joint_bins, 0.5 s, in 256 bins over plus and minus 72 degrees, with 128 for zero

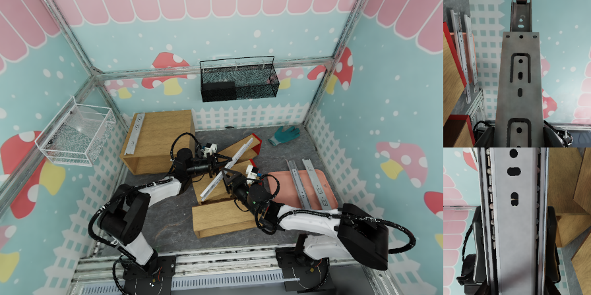R joints 56 74 29 45 19 91, 274 -14 235, 81 58 0, -1 1 -100, 41. L joints -30 99 53 46 55 -89, 322 -36 235, 9 -100 -1, 0 -1 100, 41. Camera -104 2 863, 63 -2 -77, -6 -100 -3

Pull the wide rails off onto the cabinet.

129 120 122 120 129 125 166 128 128 128 128 128 128 0
